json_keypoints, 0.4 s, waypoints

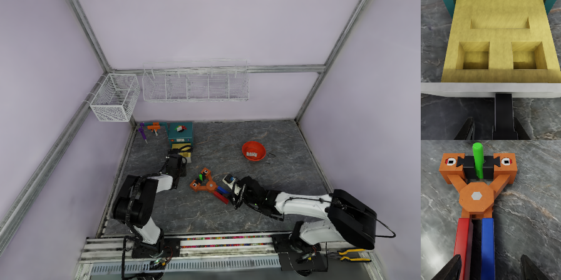R 223 -25 60, 48 59 -65, 78 -63 0, 56. L 387 240 24, 70 2 -72, 2 -100 -1, 36. Camera -106 77 873, 63 -2 -78, -3 -100 0
{"right": {"points": [165.5, -95.3, 138.0, 193.1, -0.7, 59.6, 252.5, -48.8, 59.7]}, "left": {"points": [303.9, 237.4, 110.0, 388.0, 212.2, 23.5, 386.9, 267.7, 24.2]}}

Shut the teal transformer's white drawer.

{"right": {"points": [165.5, -95.3, 138.0, 192.7, -0.3, 59.6, 253.0, -49.1, 59.8]}, "left": {"points": [371.3, 232.5, 127.9, 461.8, 204.6, 49.0, 461.5, 260.7, 48.8]}}
